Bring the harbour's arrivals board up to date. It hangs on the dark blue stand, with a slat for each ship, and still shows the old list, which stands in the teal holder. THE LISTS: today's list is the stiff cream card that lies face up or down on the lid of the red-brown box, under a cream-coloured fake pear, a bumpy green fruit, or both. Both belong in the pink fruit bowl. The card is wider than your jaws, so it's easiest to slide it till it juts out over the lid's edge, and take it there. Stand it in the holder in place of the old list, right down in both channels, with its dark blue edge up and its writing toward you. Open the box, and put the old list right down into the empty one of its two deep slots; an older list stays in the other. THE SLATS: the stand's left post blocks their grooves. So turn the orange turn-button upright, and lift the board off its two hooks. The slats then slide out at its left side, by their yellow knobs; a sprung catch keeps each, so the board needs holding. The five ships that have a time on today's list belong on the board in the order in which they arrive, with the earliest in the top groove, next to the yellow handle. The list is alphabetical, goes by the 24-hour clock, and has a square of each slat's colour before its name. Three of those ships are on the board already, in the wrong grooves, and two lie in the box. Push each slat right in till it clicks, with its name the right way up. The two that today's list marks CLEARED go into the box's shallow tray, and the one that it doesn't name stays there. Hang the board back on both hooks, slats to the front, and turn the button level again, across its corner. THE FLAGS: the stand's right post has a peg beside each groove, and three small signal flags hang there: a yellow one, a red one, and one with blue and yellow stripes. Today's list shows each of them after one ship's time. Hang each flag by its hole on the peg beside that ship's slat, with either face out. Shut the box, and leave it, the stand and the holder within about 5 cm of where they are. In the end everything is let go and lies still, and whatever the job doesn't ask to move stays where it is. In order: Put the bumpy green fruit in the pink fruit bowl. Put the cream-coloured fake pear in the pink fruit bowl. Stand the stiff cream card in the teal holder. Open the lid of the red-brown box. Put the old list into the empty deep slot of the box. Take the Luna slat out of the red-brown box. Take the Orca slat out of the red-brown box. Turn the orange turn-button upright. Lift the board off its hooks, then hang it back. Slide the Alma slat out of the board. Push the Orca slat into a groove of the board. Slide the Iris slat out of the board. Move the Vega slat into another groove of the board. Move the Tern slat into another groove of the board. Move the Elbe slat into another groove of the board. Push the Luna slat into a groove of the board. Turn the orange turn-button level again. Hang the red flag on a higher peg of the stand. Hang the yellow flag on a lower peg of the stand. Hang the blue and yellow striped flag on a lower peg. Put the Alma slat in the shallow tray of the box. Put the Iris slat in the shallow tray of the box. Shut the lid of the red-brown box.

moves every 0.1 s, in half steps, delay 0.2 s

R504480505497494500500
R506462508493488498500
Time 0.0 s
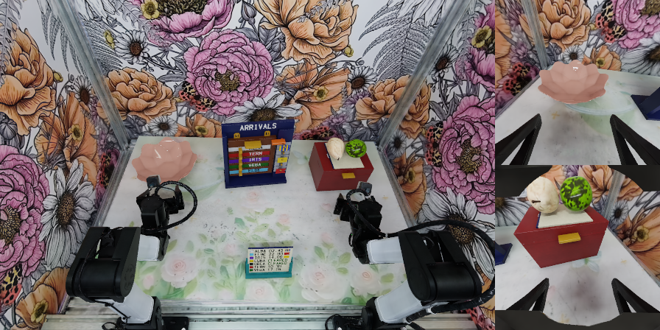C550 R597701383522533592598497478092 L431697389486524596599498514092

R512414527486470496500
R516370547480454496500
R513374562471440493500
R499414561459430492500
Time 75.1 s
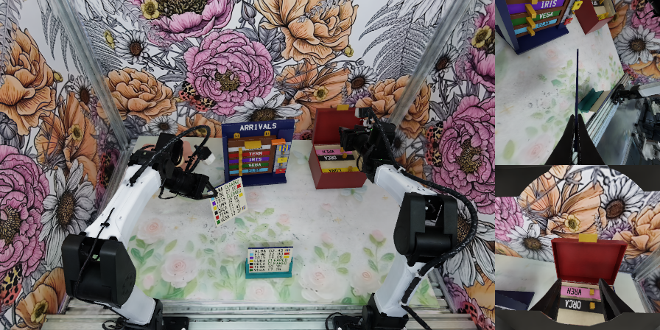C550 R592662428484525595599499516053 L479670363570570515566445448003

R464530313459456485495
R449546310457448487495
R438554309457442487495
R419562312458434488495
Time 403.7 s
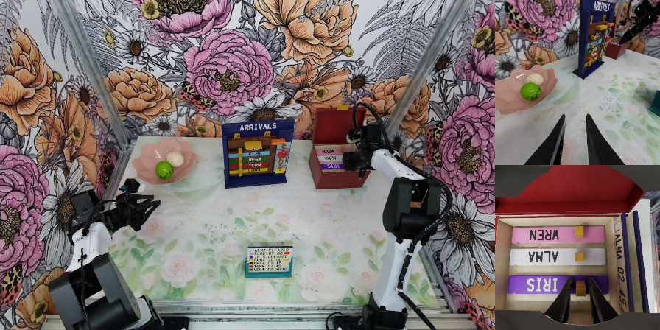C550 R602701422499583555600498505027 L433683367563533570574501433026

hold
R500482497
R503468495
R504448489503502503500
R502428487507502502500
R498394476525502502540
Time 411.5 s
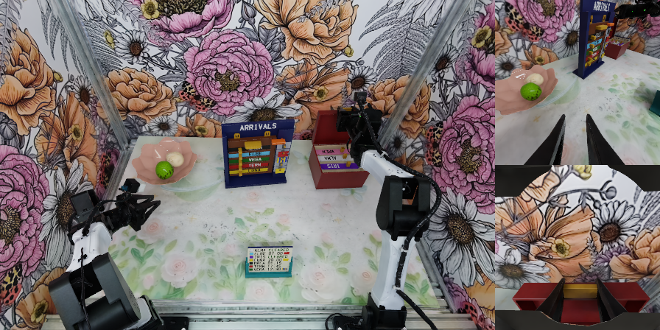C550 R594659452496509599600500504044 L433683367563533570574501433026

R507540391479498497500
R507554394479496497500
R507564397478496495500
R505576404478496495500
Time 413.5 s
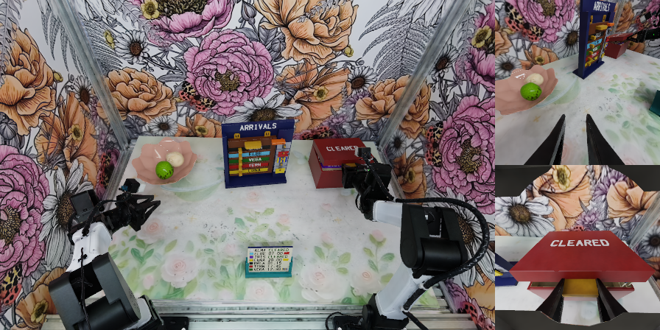C550 R596690411494532594600501506044 L433683367563533570574501433026

R502536487490502498500
R502510496
R503506497
R503506497
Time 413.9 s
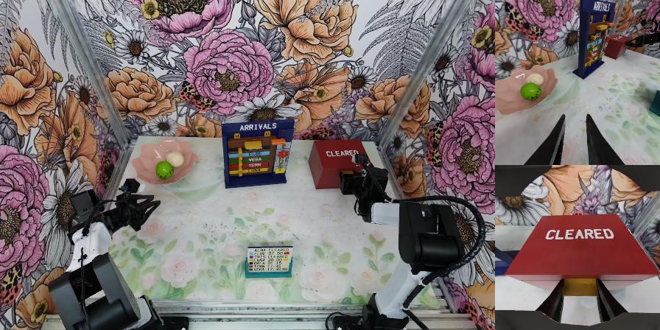C550 R597698408495541591600501506044 L433683367563533570574501433026

R503506497
R503506497
R503506497
R503506497
R503506497
R503506497
R503506497
R503506497
R503506497500500497518
R503506497500500497518
R503504497500500497511
R503496497
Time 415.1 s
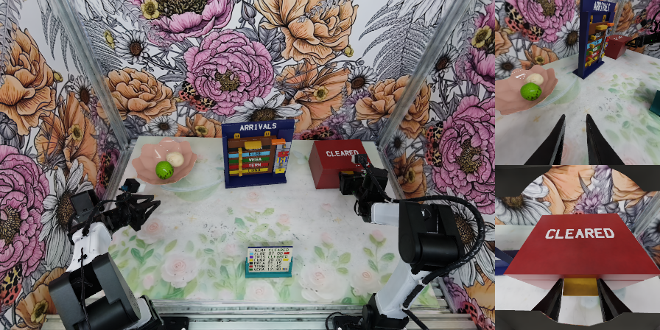C550 R596699408495541591600500506056 L433683367563533570574501433026

R502492499
R500494497
R503488482
R503482466
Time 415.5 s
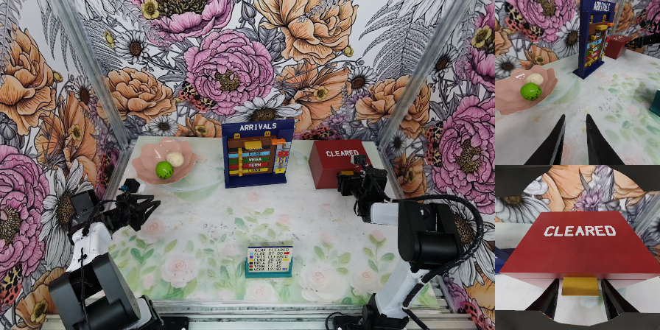C550 R597700408495542591600500506061 L433683367563533570574501433026

R504470446
R507454437
R495440410501494502500
R488442384498486501500
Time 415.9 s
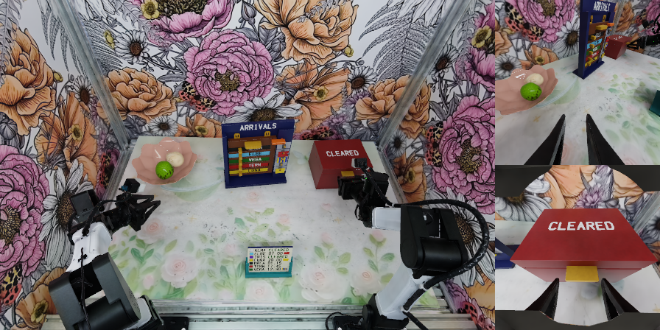C550 R596699403495541591600499506061 L433683367563533570574501433026

R452466363494462502500
R420492353493440504500
R390524349487420503500
R374540345485410504500
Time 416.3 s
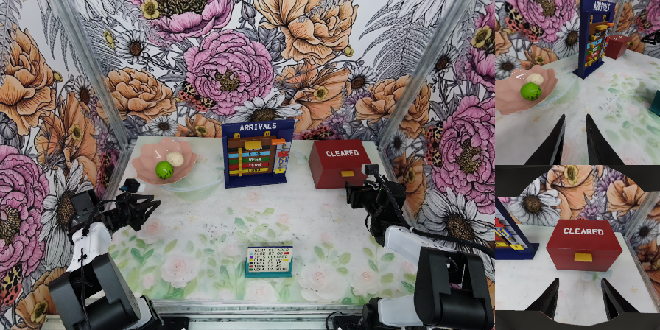C550 R595686387489536593599497513061 L433683367563533570574501433026

R365536341488404505500
R362534337490400506500
R363530333490400506500
R367532327488400508500
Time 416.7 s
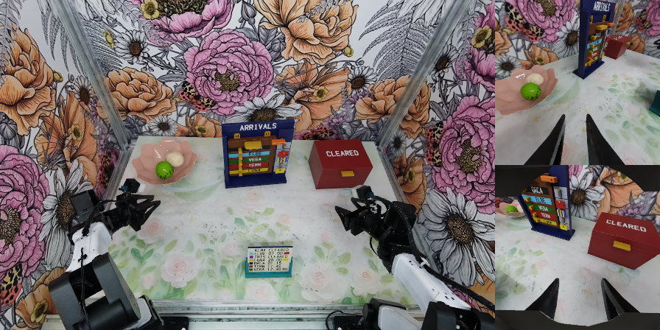C550 R582688368460537584589496545061 L433683367563533570574501433026

R377530334487410509500
R389528342485418510500
R418522373484438509500
R444518403484454509500
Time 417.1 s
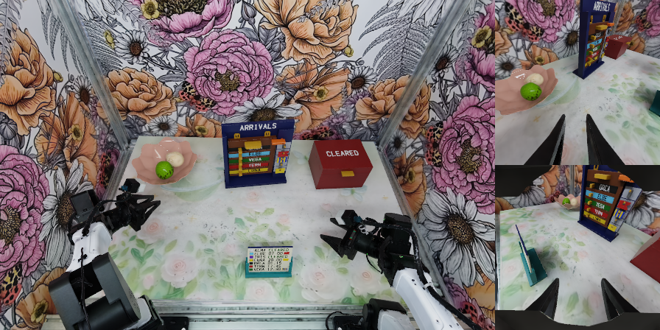C550 R563690346425538554556493582061 L433683367563533570574501433026

R468514435484472509500
R481508456487484509500
R487502466489490509500
R488502471489492509500
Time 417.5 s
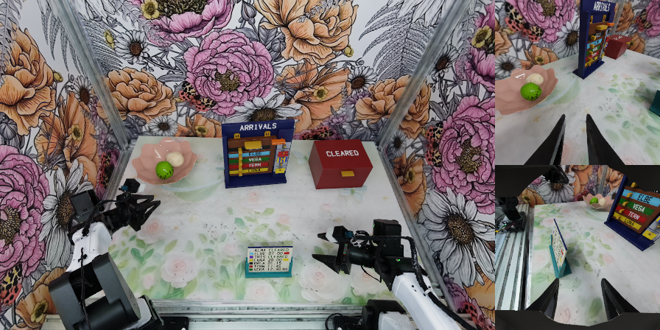C550 R556692335416539537538495592061 L433683367563533570574501433026

R490504472488492508500
R491504474487492509500
R492502478488494508500
R494500484491496505500
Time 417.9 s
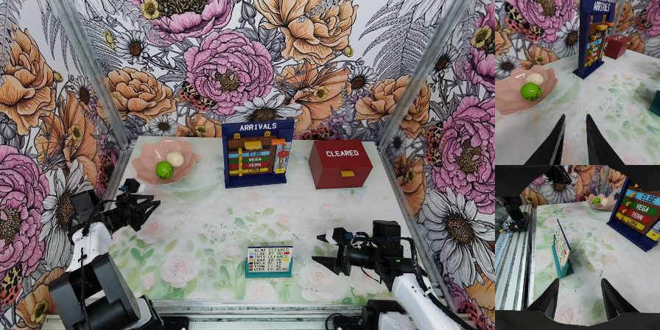C550 R555692334415539536537495593061 L433683367563533570574501433026

R498500491
hold
hold
hold
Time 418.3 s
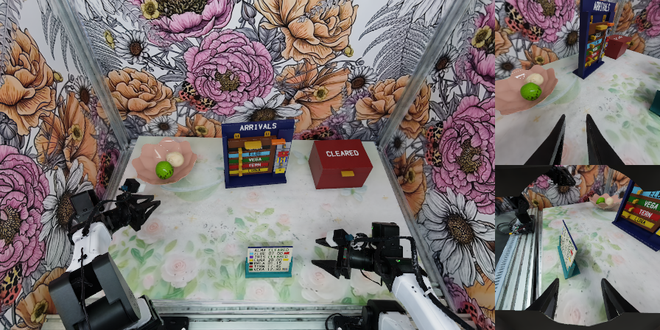C550 R554692331413538531534501594061 L433683367563533570574501433026

hold
hold
hold
hold
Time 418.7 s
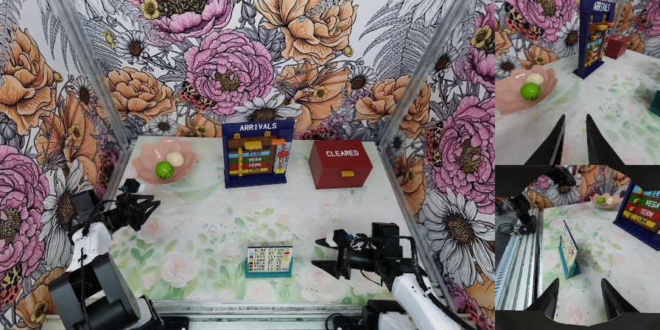C550 R554692331413538531534502594061 L433683367563533570574501433026

hold
hold
hold
hold
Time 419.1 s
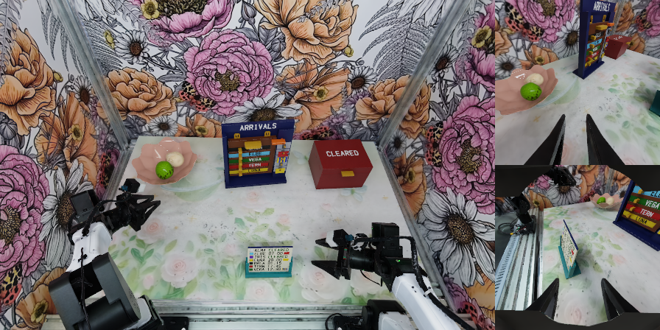C550 R554692331413538531534502594061 L433683367563533570574501433026

hold
hold
hold
hold
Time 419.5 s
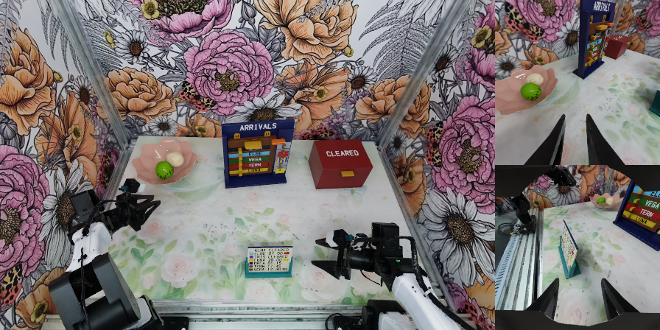C550 R554692331413538531534502594061 L433683367563533570574501433026

hold
hold
hold
hold
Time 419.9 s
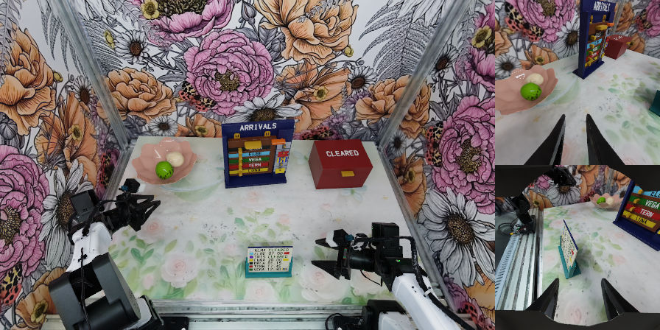C550 R554692331413538531534502594061 L433683367563533570574501433026

done
